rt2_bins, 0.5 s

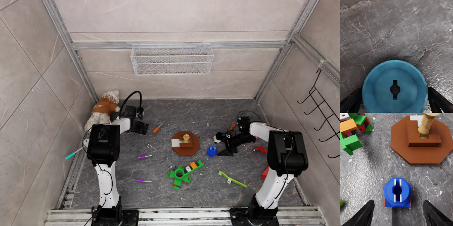R 324 -202 58, 0 71 -71, 100 1 0, 71. L 494 252 15, 46 -15 -87, -30 -95 0, 93. Camera -122 67 897, 64 -1 -77, -1 -100 0

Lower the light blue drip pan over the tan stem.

0 128 128 128 128 128 128 61 128 129 128 128 128 128 7
